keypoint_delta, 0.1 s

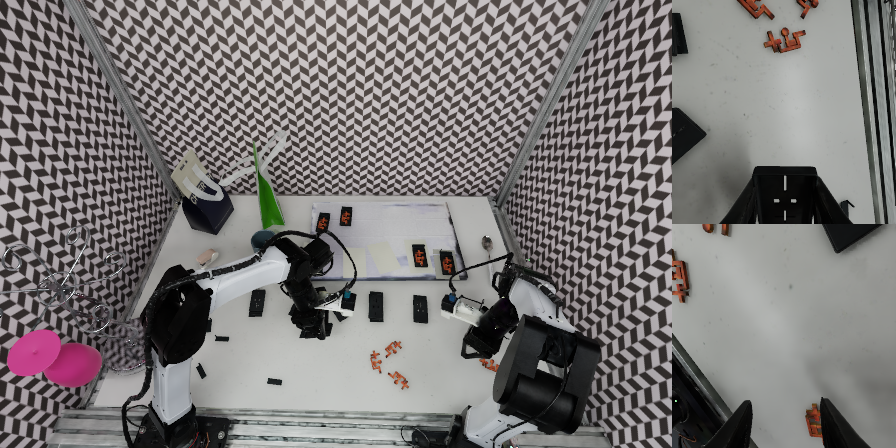R 305 815 292, -29 95 -13, 57 28 77, 46. L -48 802 332, 34 86 -37, -17 -32 -93, 38. Camera 881, -1 77 64, 100 2 0

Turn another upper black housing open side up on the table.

R519501476549522511535500514 L511504480457525524467512516
